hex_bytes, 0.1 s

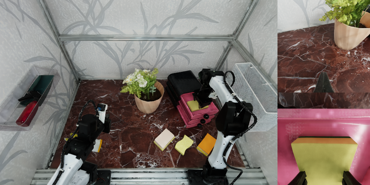R 374 733 514, 0 100 0, 26 0 -97, 54. L -168 675 394, 27 43 86, 95 -1 -30, 0. Camera 882, 0 77 64, 100 0 0

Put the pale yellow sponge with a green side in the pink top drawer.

802805801800800800784800800800800800800FFF
